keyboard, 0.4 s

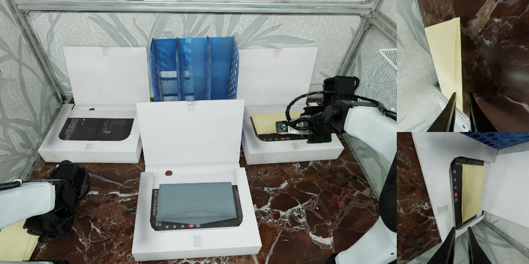R 328 560 543, -5 80 60, -6 -60 80, 22. L -413 679 270, -62 78 0, 78 62 -3, 21. Camera 707, 1 73 68, 100 -1 0

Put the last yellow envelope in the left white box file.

R> x1
